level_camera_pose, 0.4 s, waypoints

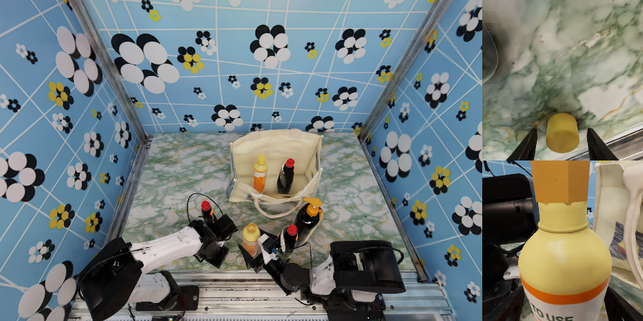R 31 762 265, -65 2 76, 76 5 65, 79. L -95 876 241, 6 100 5, 87 -3 -49, 50. Camera 898, 0 79 62, 100 0 0
R508691316435502576576505565079 L476719310506600505587497451050

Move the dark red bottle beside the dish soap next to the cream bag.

R508695316436508577577498564080 L477719311507600505587496451050
